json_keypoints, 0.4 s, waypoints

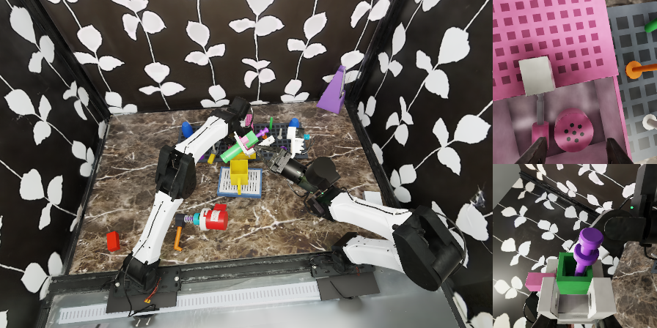R 269 -61 294, 58 79 19, 45 -12 -88, 31. L 493 -32 59, 35 -25 -90, -25 -96 17, 49. Camera -160 3 880, 55 -4 -84, -9 -100 -1
{"right": {"points": [199.7, -156.5, 270.7, 257.7, -58.4, 316.0, 280.5, -64.3, 271.3]}, "left": {"points": [450.6, -2.4, 167.0, 484.5, -65.2, 64.5, 501.6, 1.1, 53.0]}}

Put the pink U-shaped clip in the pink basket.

{"right": {"points": [204.2, -148.0, 255.2, 270.2, -47.6, 264.3, 281.0, -55.3, 249.3]}, "left": {"points": [440.0, 5.8, 211.2, 473.1, -56.4, 108.1, 491.3, 9.2, 97.4]}}
